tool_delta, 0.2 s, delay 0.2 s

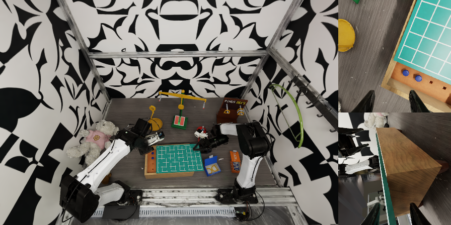R 157 805 355, -92 24 -31, 23 97 6, 38. L -112 745 352, 23 93 29, 41 18 -89, 45. Camera 903, 0 78 62, 100 0 0

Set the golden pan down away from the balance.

R503463492503501498471 L522451510519532473495
